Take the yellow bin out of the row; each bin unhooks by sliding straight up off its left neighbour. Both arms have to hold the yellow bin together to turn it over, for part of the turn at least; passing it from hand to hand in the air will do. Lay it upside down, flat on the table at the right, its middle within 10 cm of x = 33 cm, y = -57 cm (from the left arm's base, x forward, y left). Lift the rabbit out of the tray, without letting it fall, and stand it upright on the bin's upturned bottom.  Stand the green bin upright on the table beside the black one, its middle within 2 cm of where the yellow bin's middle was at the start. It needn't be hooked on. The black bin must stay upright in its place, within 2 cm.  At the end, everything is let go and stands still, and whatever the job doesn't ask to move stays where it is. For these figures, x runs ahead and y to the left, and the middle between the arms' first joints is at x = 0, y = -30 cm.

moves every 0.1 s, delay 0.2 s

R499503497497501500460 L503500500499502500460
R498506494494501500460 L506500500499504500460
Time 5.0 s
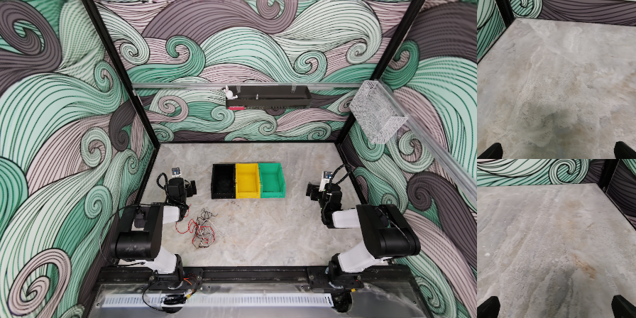C550 R598700380518541589598494483092 L430701383479549585597503523092

R488504492489501501474 L513498501497510500471
R477497492487500502494 L519495502497516501491
R466486497488498503500 L523490504497519501495
R464483500489498503500 L525483507499521501500
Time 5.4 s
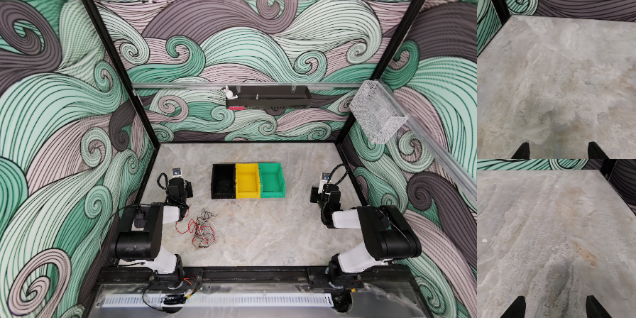C550 R596703378518549585598492484048 L431702383482551584598503519047

R464486498487498503500 L524481509500521500500
R464489497487498503500 L523482507500520500500
R463488498487498503500 L522483506499519500500
R463486499489498502500 L522483506499519500500
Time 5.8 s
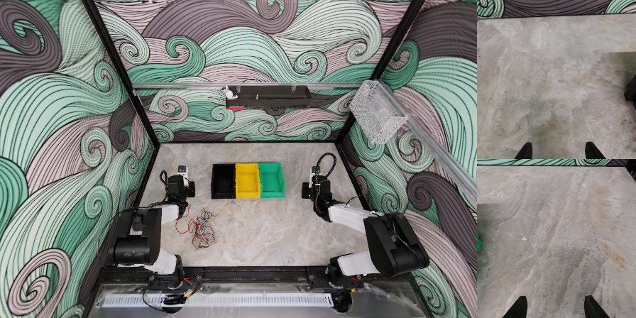C550 R583697380511557581599494491047 L438700384498554584600503500044

R474490498491500502500 L517484505500515500500
R475492499492499501500 L517484504501516500500
R473494500491499501500 L518484504500517500500
R465489504492497502500 L520480506500519500500
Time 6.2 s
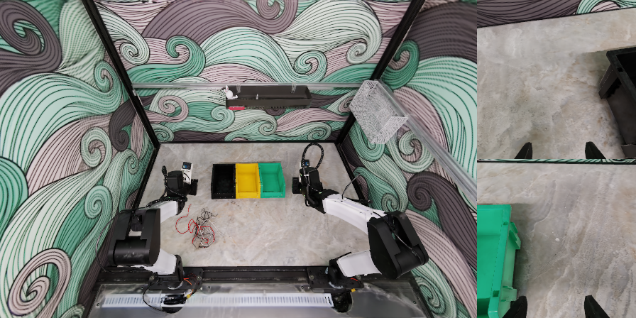C550 R571691381504563577600496497047 L444697386512555582599503484044

R464484506495497503500 L524477508501522500500
R467484506496497503500 L528478507500526500500
R478489503497499502500 L531483505498528500500
R486492502 L533488504496530500500
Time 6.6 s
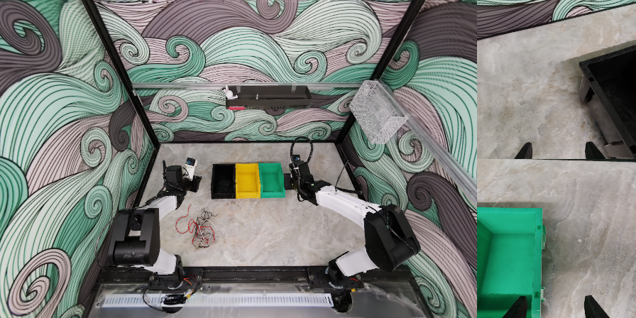C550 R560688383499568574600498503047 L450692388526555579594503467044

R494496500 L533493502495530500500
R497497500 L534496500495531500500
R497497501 L535498498495531499500
R497496501 L536499496495532499500
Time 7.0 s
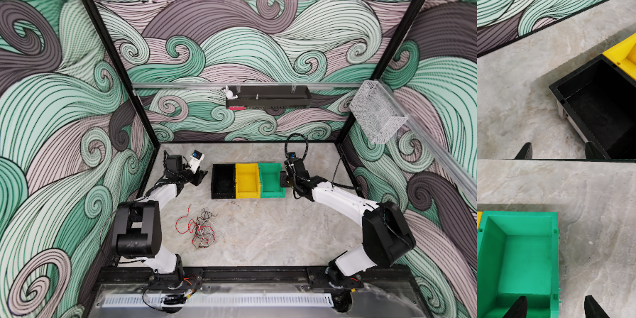C550 R556686383498569572600499504047 L459686393545556569582503444044

R497495502 L536500495494532499500
R497495502 L538499493494532498500
R497496502 L539500491493532498500
R498498501 L537500489492532498500
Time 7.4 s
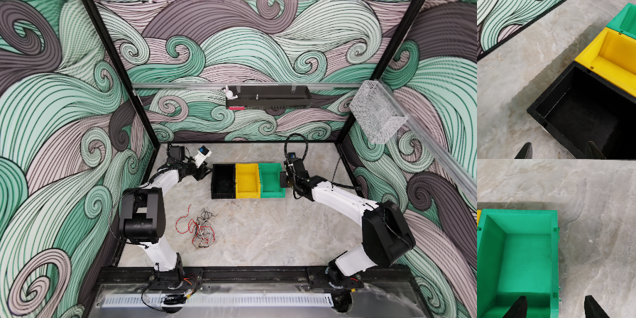C550 R555686383498570572600499504047 L467685396561559553564502423044

L536501488491532498500
L535501486490532497500
L533499486491530497500
L529497485491526496500
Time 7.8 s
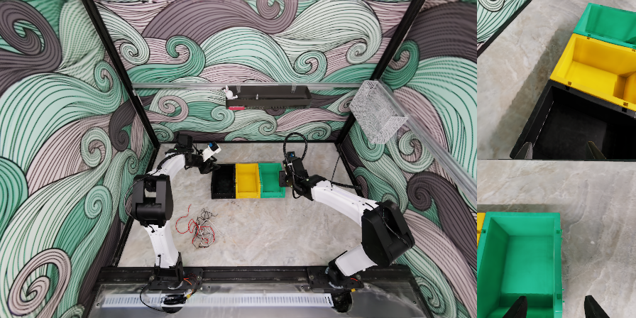C550 R555685384498570572600500503047 L477685400572561532540501408044

L523496483491520496500
L518495484492516496500
L514494486493512496500
L513494488494510496500
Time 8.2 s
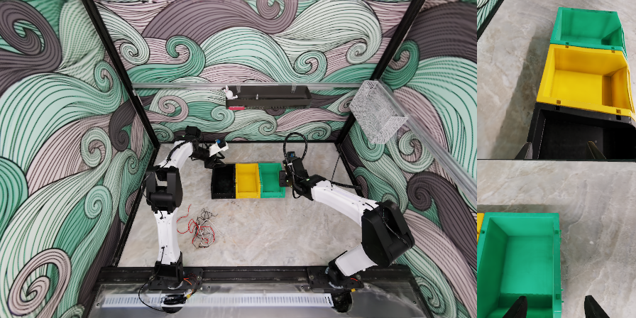C550 R555685384498570572600500503047 L484684402577563514518500402044

L512495489494508495500
L511496489494507495500
L510496490495505495500
L510495492495504495500
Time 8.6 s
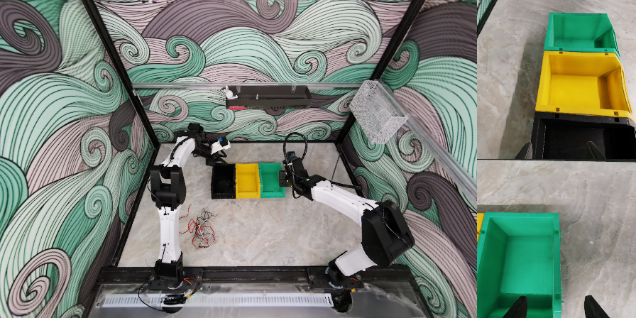C550 R555685384498570572600500503047 L486682403578563509510502401044

L510494494496504495500
L510494494496504495500
L508497491495503496500
L507500489494503496500
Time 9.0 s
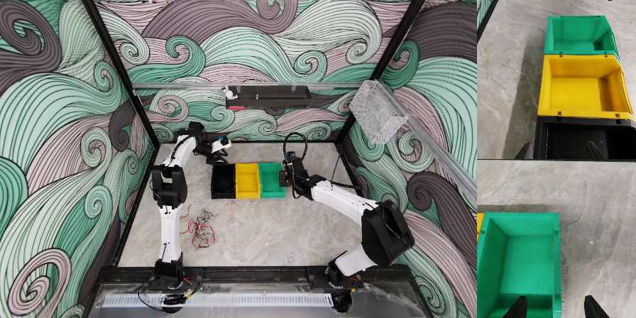C550 R555685384498570572600500503047 L487681404578562508508503400044

L507500489494502496500
L507500490494502496500
L507500490494502496500
L506500491494502496500
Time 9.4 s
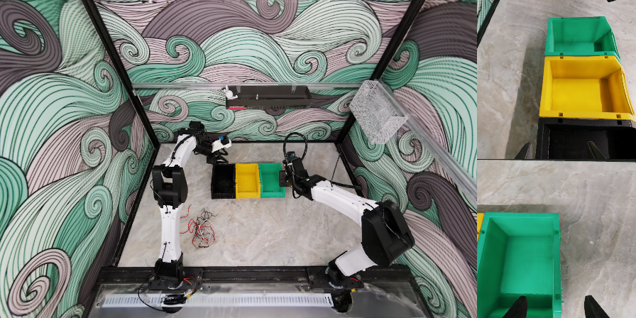C550 R555685384498570572600499503047 L488680404578562508507504400044

L504501493495501497500
L502501497497501498500
hold
hold
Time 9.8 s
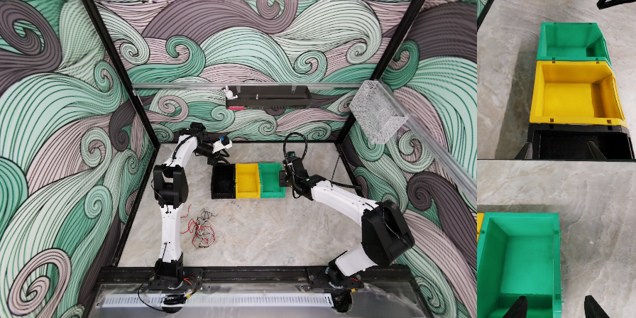C550 R555685384498570572600499503047 L489680401580560504506498400044

hold
hold
hold
hold
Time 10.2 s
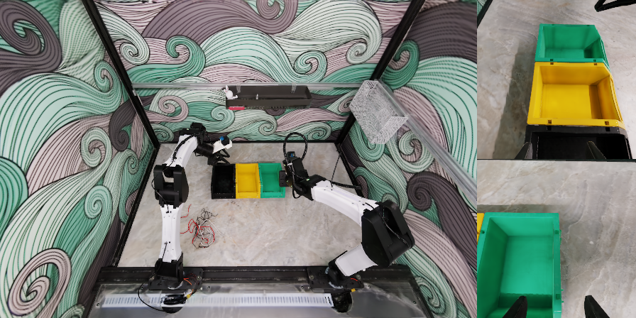C550 R555685384498570572600499503047 L490680401581559503505497400044

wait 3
R499501500500500500507
R498502500500501500507
R488505502499502500500
R479507503499503500500
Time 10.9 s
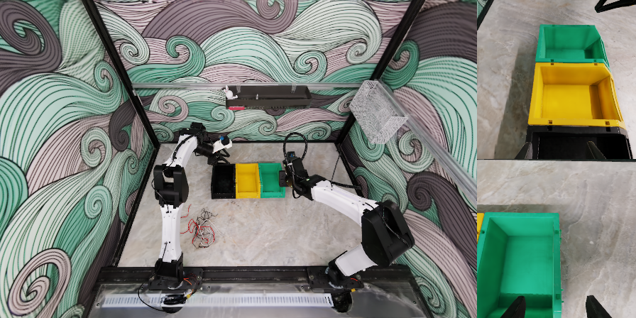C550 R555685384498570572600499503051 L490680401581559503505498400044

R469508504499503500500
R465509502499504500500
R470507501499504500500
R471506502500504500500
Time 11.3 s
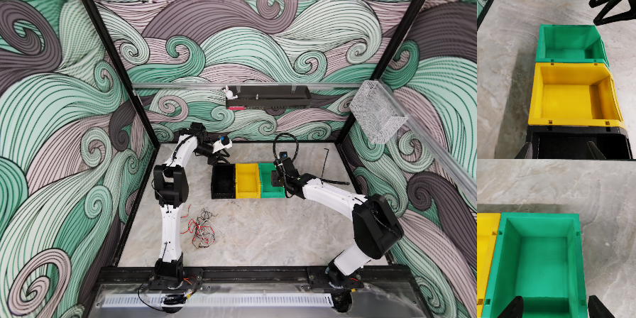C550 R545687385498570572600499504053 L490680401581559503505498400044

R471504504500503500500
R471504505500502500500
R474510509500501501500
R478516512501501501500
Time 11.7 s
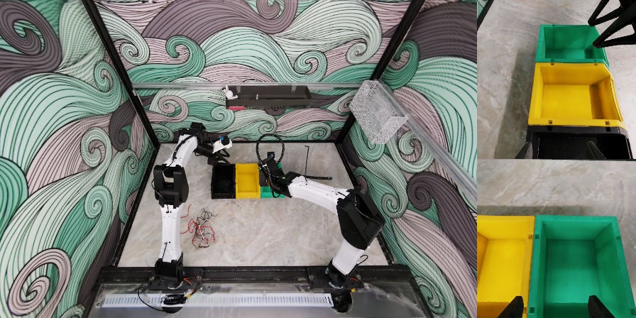C550 R532689387496569572600500504053 L490680401581559503505498400044

R490526517
R496530520
R501528519
R503524519501502501500
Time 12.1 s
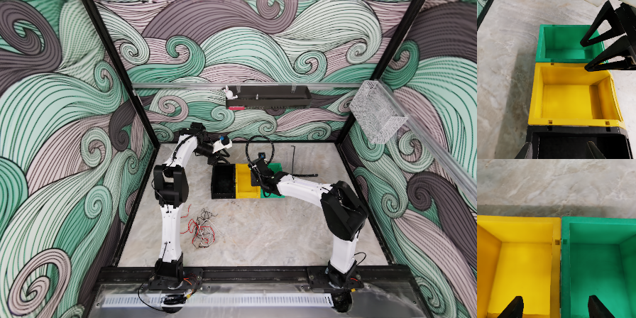C550 R525695390496570572600500506053 L490680401581559503505498400044

R505517518
R506513516
R505507512
R503503509
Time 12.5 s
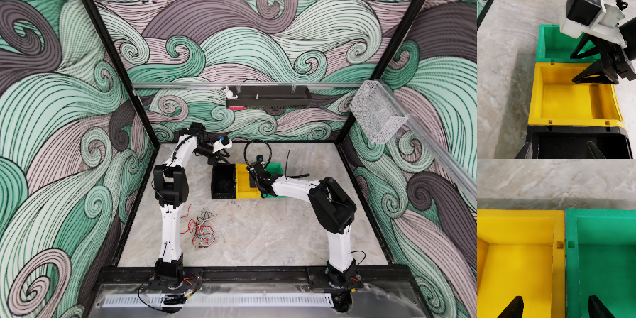C550 R524704394497570571600500504053 L490680401581559503505498400044

R502501506500500500460
R503501505500500500460
R504502504500500500466
R504502502499500500479
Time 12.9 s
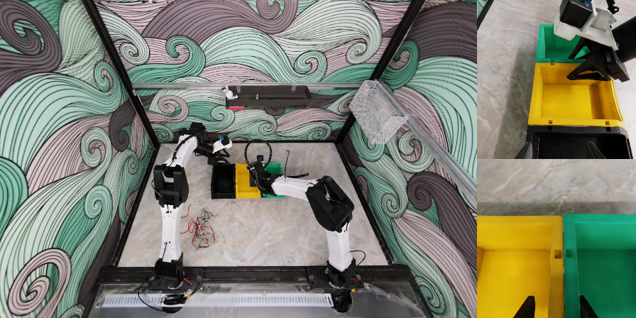C550 R524705396497569572600501503028 L490680401581559503505498400044

R504502502499500500479
R504502502499500500479
R504501502
R503500501
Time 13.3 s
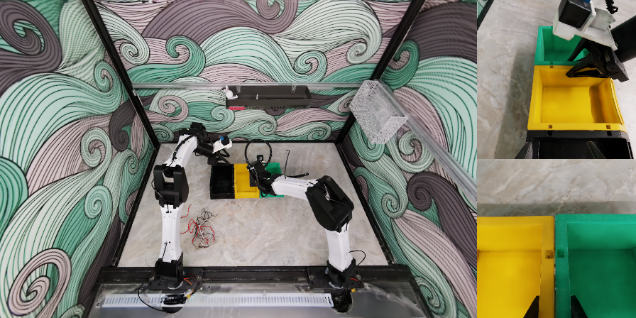C550 R524705396497569572600501504022 L490680401581559503505498400044

R502495501500500500490
R501490501
R500482501501500501490
R500474501
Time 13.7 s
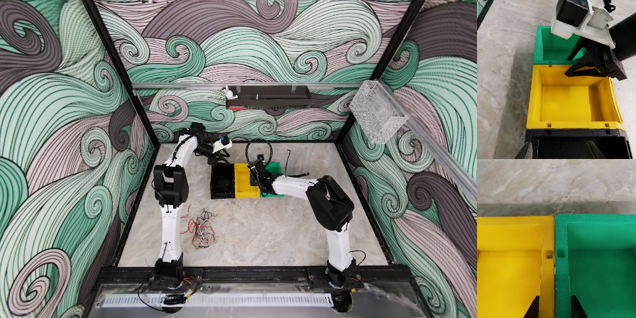C550 R525704397496569572600501504022 L490680401581559503505498400044

R499466501
R498458501503500501490
R498451500504501502490
R499445500504500502490
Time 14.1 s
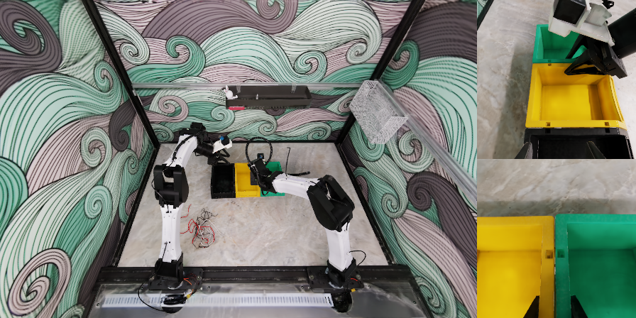C550 R525703397497571570600500504022 L490680401581559503505498400044

R499441500505500503490
R499441500505500503490
R498444500506501503490
R498447501506501504490
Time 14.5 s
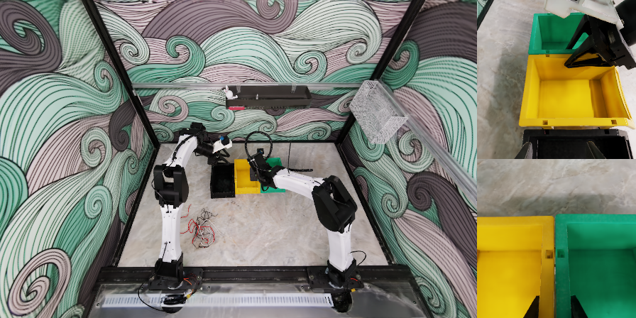C550 R524695398497571570600500504022 L490680401581559503505498400044

R503453497505500503490
R509456493504500502490
R515460489504500502490
R519462488505501503490
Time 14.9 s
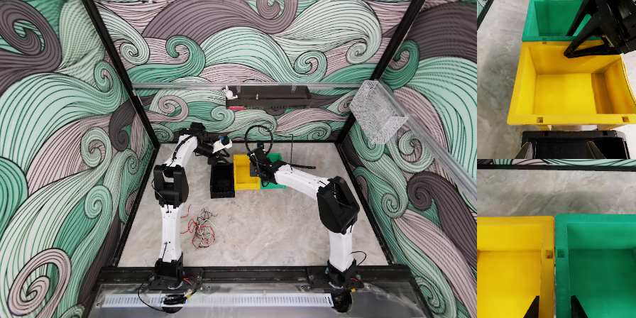C550 R524688398497571571600500504022 L490680401581559503505498400044

R517476485506501503490
R514491482505501503490
R507507481505500503490
R501515482506500503490
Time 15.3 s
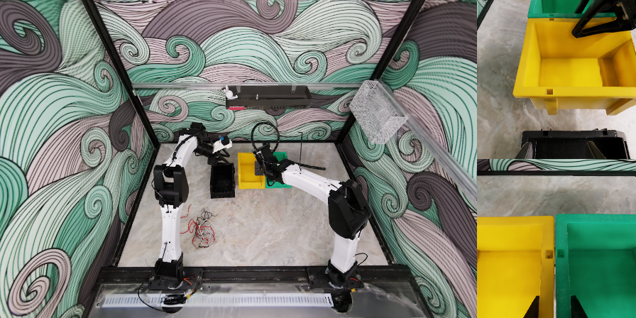C550 R530683395497570571600501503022 L490680401581559503505498400044

R497503489507500504490
R494501492508501505490
R490501494510501506490
R491499494509501506490
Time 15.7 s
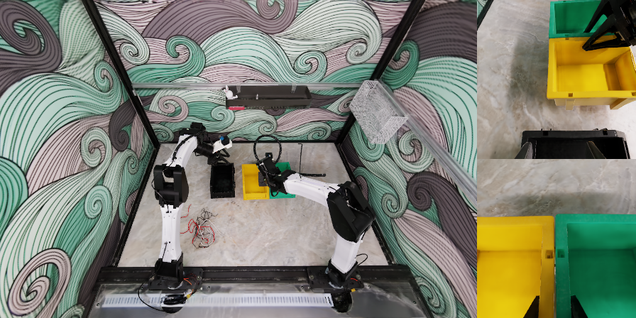C550 R534695389499573568600498503022 L490680401581559503505498400044

R493505493507501504490
R494508495507502503490
R495511496506502503490
R496514495504502501490
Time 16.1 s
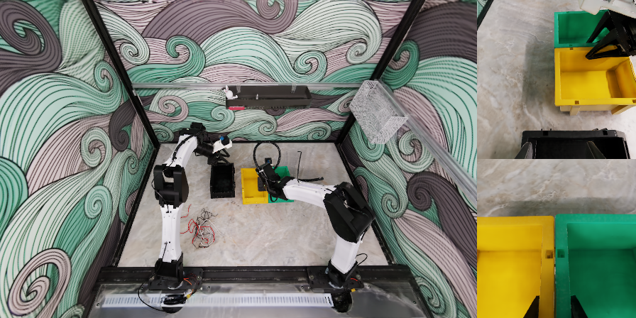C550 R533701386497572569600500505022 L490680401581559503505498400044

R497509497504502501490
R499505497504502500490
R500504496
R499504495
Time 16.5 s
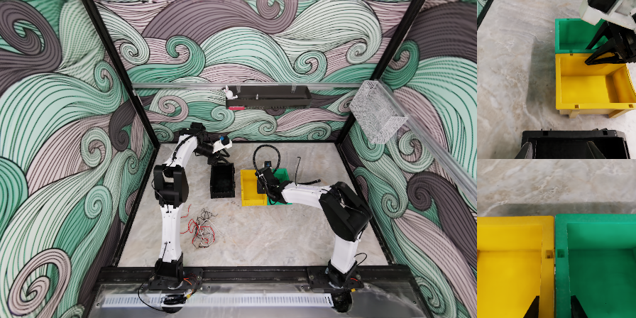C550 R532704386496570571600501504022 L490680401581559503505498400044

R499503495501501500525 L501501501
R499503494501501500525 L502501502501499501500
R501502493500501499521 L508505503500498503500
R502501490 L514508503500498504500
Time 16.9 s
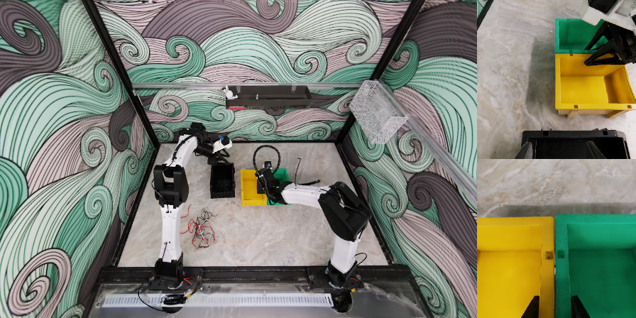C550 R532704386496569572600501504035 L490680401580559503505498400044

R505492486498501498500 L525512500499498506500
R506482482497501497500 L532517498497498507500
R507467480499501498500 L535519497497498508500
R506453481501500500500 L534518497497498508500
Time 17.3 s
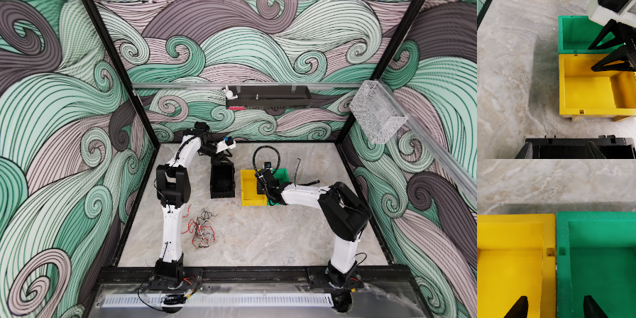C550 R532705385497570571600501504046 L494682402578562504506500400044

R504458486 L523517499497497506500
R513463488503499501500 L518515500497498505500
R521467488502498501500 L518511501498498504500
R534475486 L515506501499499503500
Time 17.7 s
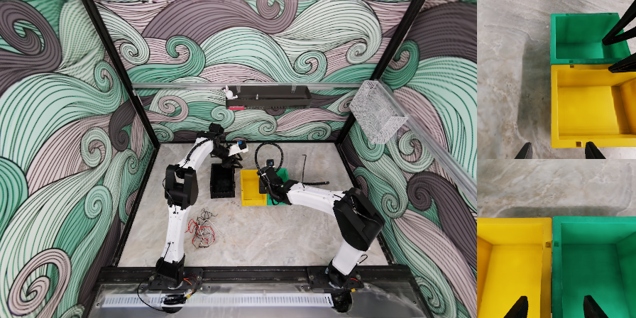C550 R534695381496570572600501505046 L506687400574568502504498400044

R543484485 L510502502
R541494486499497498500 L508499501
R535500487498497498500 L504499501
R527500488498496498500 L502500501
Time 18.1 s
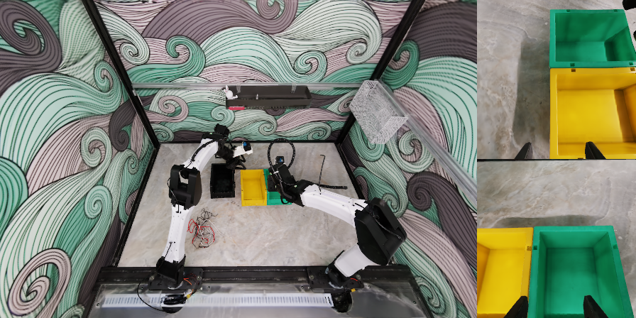C550 R544687379495567574600503504046 L509689400572570501504498400044

R522498490499497499500 L502500501
R518497491 L502500501
R515497492 L502500501
R509497493 L502500500
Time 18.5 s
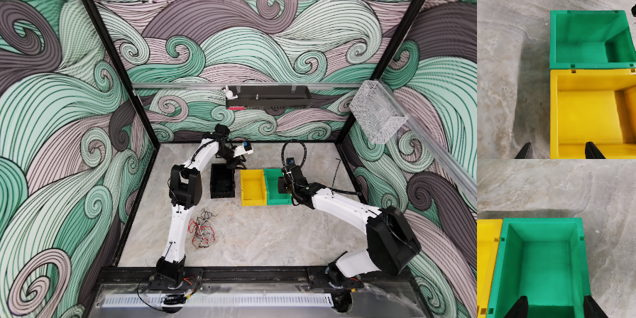C550 R553687377496569573600501504046 L509689400571570501505497400044

R508497494500498501500 L502500500
R507498494500499501500
R509498494
R509498494
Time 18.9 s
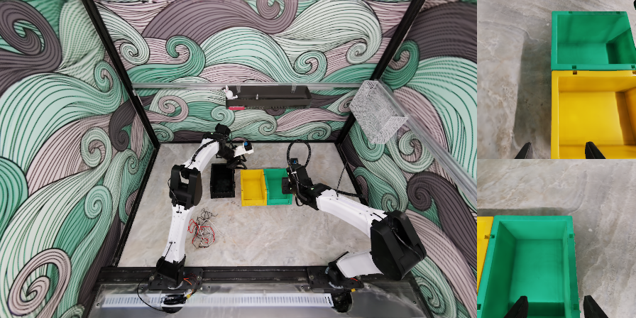C550 R557688377496569572600501504046 L510689401571570502505497400044

R509497494500500500500
R508497495
R505497495
R503497495
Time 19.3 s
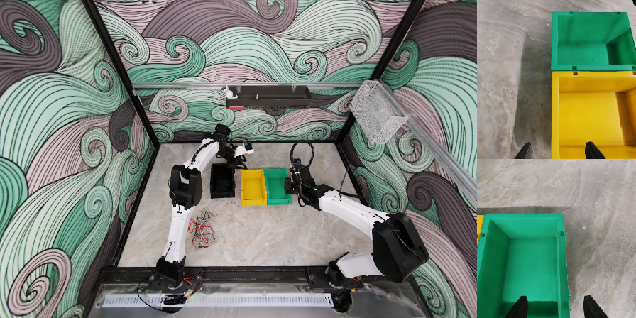C550 R560688376497569572600501503046 L510689401571570502505498400044

R501497494
R501498494
R501498494
R501497494
R501498495
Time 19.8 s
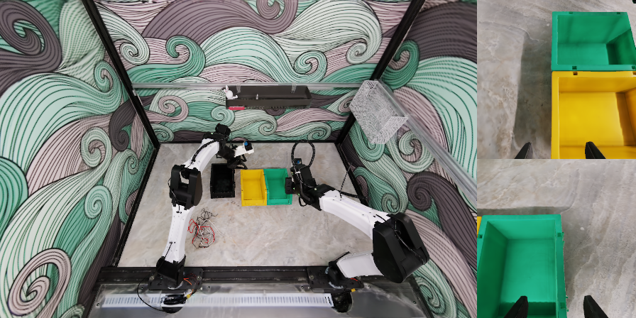C550 R560688376498569572600501503046 L510689401571570502505497400044

R501500497
R501503497
R501503498
R501502499
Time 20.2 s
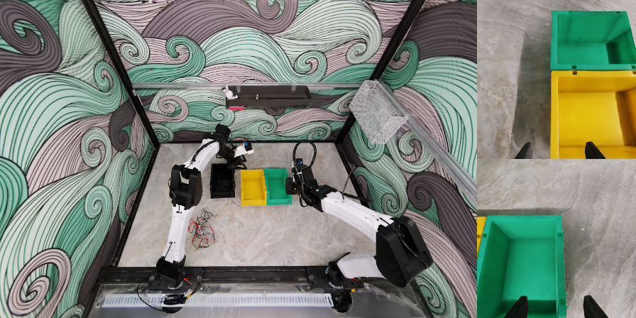C550 R560686375496568573600501504046 L510689401571570502505497400044

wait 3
R499500503 L501500502501500500500
R498501505501499501500 L502501503502500500500
R497507511 L507507505503499500500
R496513516502499501500 L512513507
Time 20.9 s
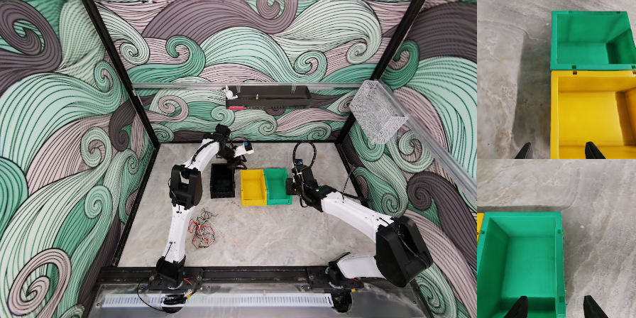C550 R561687375496569572600501504046 L510689401571570502505497400044

R496523523 L518522506
R496530526502498501500 L523527507
R498530528503498501500 L524536505
R497528528503498502500 L523540505499499500500
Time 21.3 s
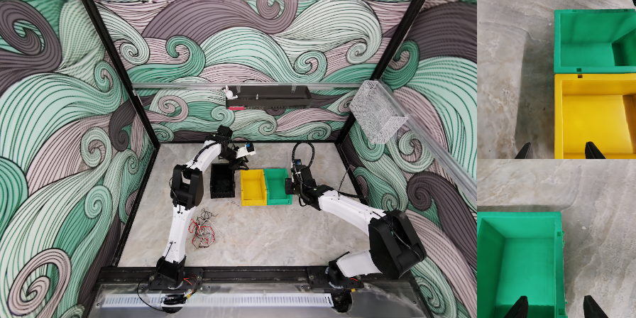C550 R561692378496570571600501504046 L513692402571570504505500400044

R496522526504499502500 L519534505
R496517523504499502500 L516526505500499499500
R496510519504499502500 L511517505
R496506517504499501500 L508513504
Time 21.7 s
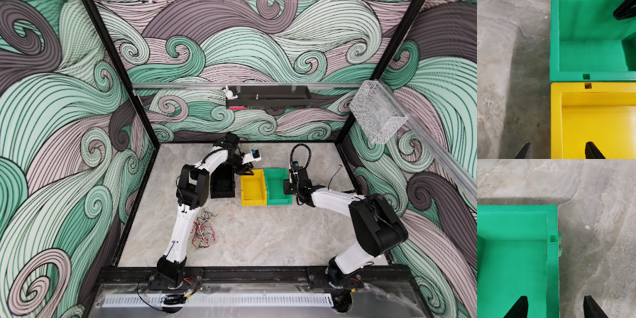C550 R562703384497572570600501504046 L520703401571570502505499400044

R496502513503499501500 L505510503
R496500511503499501500 L504509502
R496498510503500501500 L503508501
R496497510503500501500 L503508501
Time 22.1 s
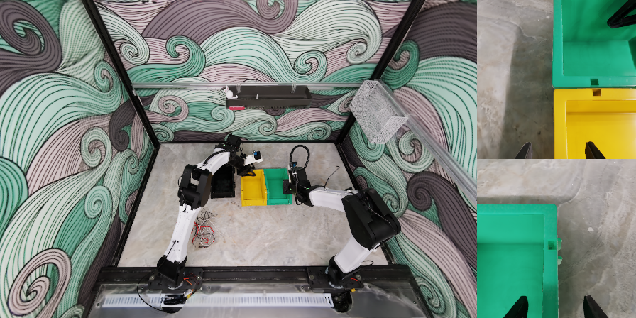C550 R562706386496571570600501505046 L522705402572570503505500400044

R496498509503500501460 L502508500499500501460
R496498509502500501460 L502508500499500501460
R496497508502500501476 L502506500499500501478
R499498506502501500490 L501506500498500501492
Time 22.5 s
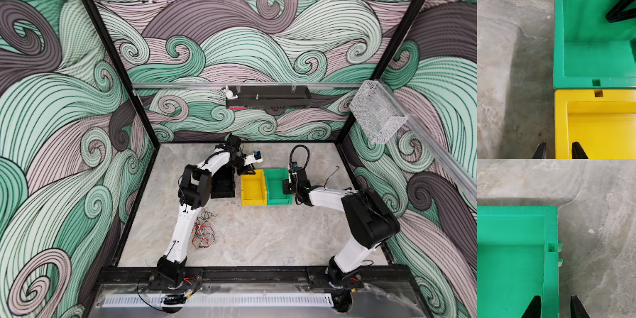C550 R562706387495571571600501506018 L522705402572570504505500400016

R499497506502502500490 L501505500499500501492
R500497505502502500490 L501505499499500500492
R501497503 L501505498
R501496502 L501505498
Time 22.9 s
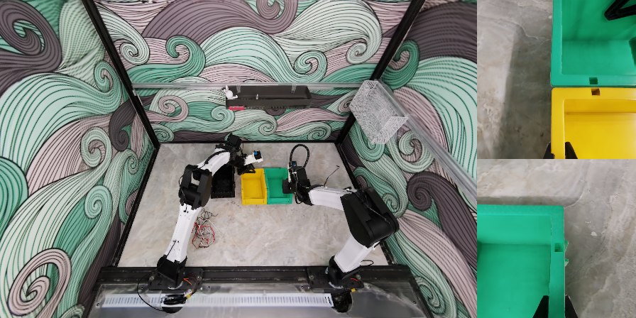C550 R562707388494571570600501506011 L522706403572570504505500400009

R502491501500502500490 L501505498
R502487500 L501505498
R502478499 L501505498
R503469499 L501505498
R503461498 L501505498
R503457498501502500490 L501505497
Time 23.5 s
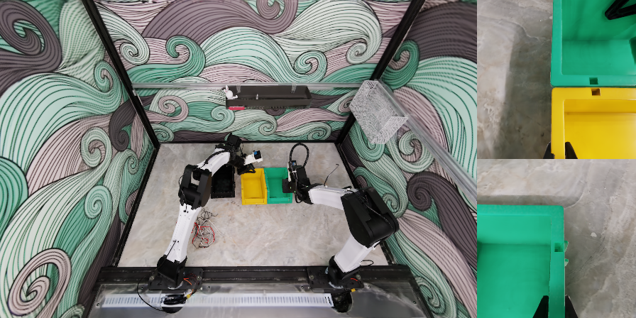C550 R561705388495572570600501507011 L522705403572569504506500400009

R503457498 L501505497
R503457498 L501505497
R503455498 L501505497
R502453498503500501490 L501505497
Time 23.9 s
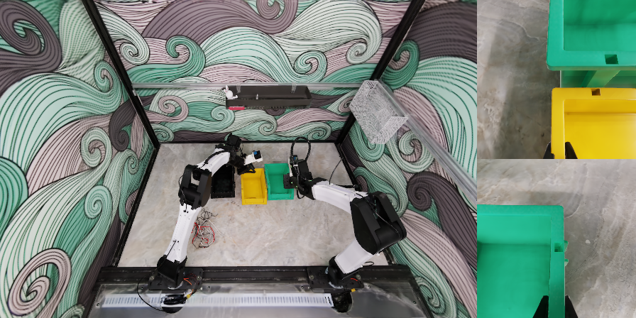C550 R561696388495573569600500507011 L522705403572569504506500400009

R512455496504499502490 L500505496
R521459492504498503490 L499505495
R533468488503498502490 L499501495
R539477484501498502490 L499497495
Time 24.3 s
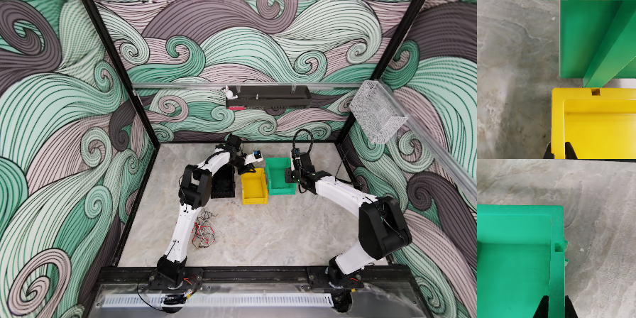C550 R563686389496571570600500506011 L522706404572569505507500400009

R526487484500496501490 L499497495
R519496482498496501490 L499487495
R516501483497496501490 L500477495
R510502484497496501490 L500465492
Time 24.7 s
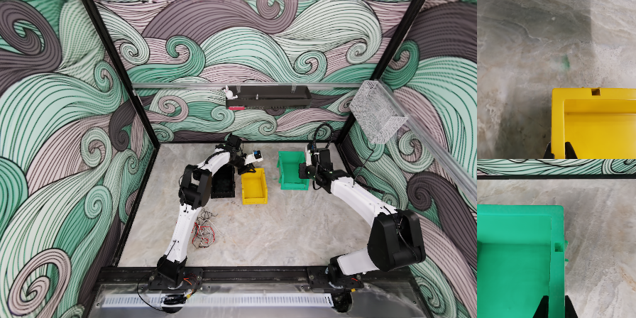C550 R576678389499567574600501501011 L522706404572569505507500400009

R507500486498497501490 L498454492
R500499487499496501490 L496456496
R497499487499496502490 L494448499503500498492
R496499487499496502490 L494443499504500497492
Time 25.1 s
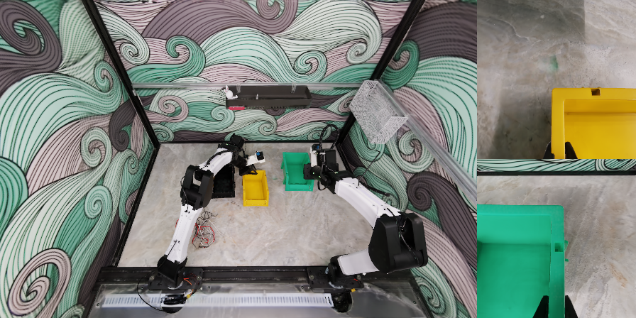C550 R580678388499569573600500501011 L524705400570572500505495400009

R497498488499496502490 L496439499505500497492
R497498488499496502490 L496442499505500496492
R497498488499497502490 L497442499506500496492
R497498490499497501490 L497442500507500495492
